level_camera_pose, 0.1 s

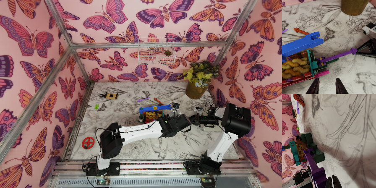R 341 857 436, -84 47 26, 45 88 -15, 0. L 185 697 372, 26 64 72, 94 0 -34, 28. Camera 885, -1 78 63, 100 2 0
R585714359416547526545588485000 L546674343526564572594500466028

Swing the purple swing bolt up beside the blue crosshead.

R583703359413541528539591487000 L546674343526564572594499466027
